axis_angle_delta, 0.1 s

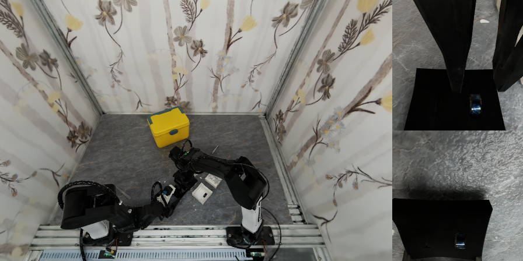R 193 -2 56, -20 24 -95, -64 -77 -6, 22. L 167 36 20, 68 -57 -46, -64 -77 0, 59. Camera -130 -58 888, 64 -1 -77, -1 -100 1

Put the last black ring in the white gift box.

right rotation: 0.25 -0.75 0.61 0.1; gripper: 2.3
left position: -0.2 0.6 -0.8; rotation: 0.97 0.19 -0.15 2.6; gripper: 5.3
